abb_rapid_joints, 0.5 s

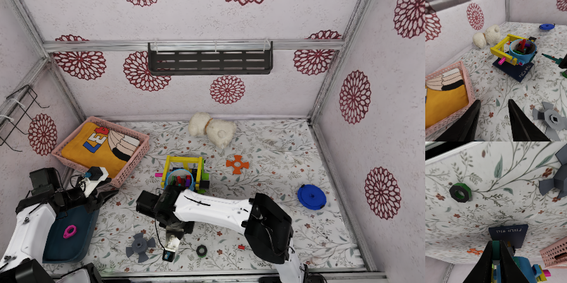R joints 67 114 94 -68 13 -98, 182 42 108, 24 -5 -97, 25 97 1, 9. L joints 24 66 43 -38 55 66, 278 278 189, 59 -64 -49, -78 -60 -17, 45. Camera -136 -55 900, 65 -1 -76, -2 -100 0
T_ROB_R: MoveAbsJ [67.5,114.1,94.5,-68.0,13.2,-98.0], vmax, fine, tool0;
T_ROB_R: g_MoveTo 9.5;
T_ROB_L: MoveAbsJ [23.6,65.6,43.4,-38.1,55.1,65.9], vmax, fine, tool0;
T_ROB_L: g_MoveTo 44.7;

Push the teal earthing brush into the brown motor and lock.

T_ROB_R: MoveAbsJ [71.1,118.0,97.7,-66.7,17.6,-103.7], vmax, fine, tool0;
T_ROB_R: g_MoveTo 0.0;
T_ROB_L: MoveAbsJ [16.4,69.2,32.7,-14.2,60.4,47.3], vmax, fine, tool0;
T_ROB_L: g_MoveTo 45.4;
